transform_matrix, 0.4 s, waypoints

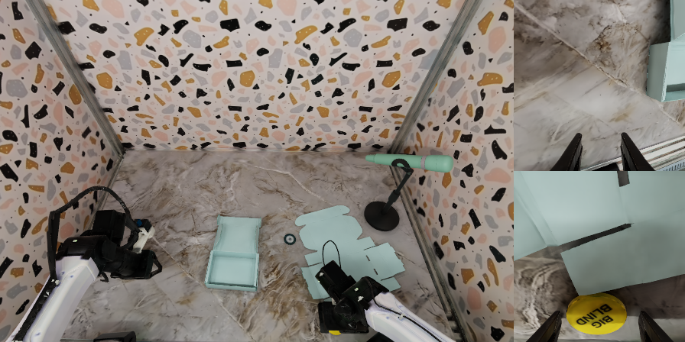R 93 -238 15, -2 1 -100, 0 -100 -1, 70. L 200 268 117, 20 -29 -94, -7 -96 28, 33. Camera -74 -29 859, 65 2 -76, 2 -100 -1
right matrix: 1.000 -0.003 -0.024 0.093 -0.003 -1.000 0.007 -0.238 -0.024 -0.007 -1.000 0.015; gripper: 0.070
left matrix: 0.977 -0.068 0.200 0.200 -0.007 -0.957 -0.291 0.268 0.212 0.283 -0.936 0.117; gripper: 0.033

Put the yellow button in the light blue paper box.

right matrix: 1.000 -0.012 -0.001 0.098 -0.012 -1.000 0.016 -0.236 -0.002 -0.016 -1.000 0.011; gripper: 0.069
left matrix: 0.977 -0.069 0.201 0.200 -0.007 -0.957 -0.291 0.268 0.212 0.283 -0.936 0.117; gripper: 0.034
